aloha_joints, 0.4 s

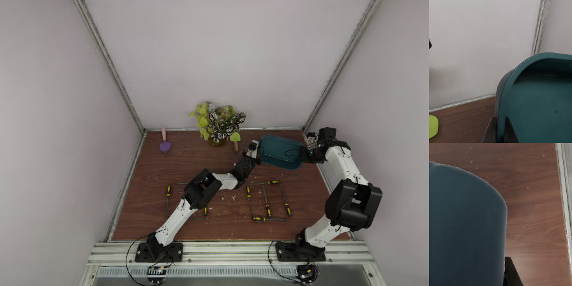R joints -17 95 81 -52 -8 -7, 389 -400 156, 42 1 -91, -13 -99 -7, 6. L joints -51 145 96 57 -18 -1, 473 -178 160, 85 -52 12, -53 -84 7, 7. Camera -126 50 897, 65 1 -76, 0 -100 -2
[-0.885, 2.525, 1.676, 0.993, -0.321, -0.020, 0.07, -0.304, 1.666, 1.412, -0.899, -0.131, -0.123, 0.07]

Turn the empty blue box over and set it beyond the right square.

[-0.857, 2.503, 1.707, 0.800, -0.277, 0.042, 0.06, -0.283, 1.479, 1.011, -0.218, -0.110, -0.135, 0.00]
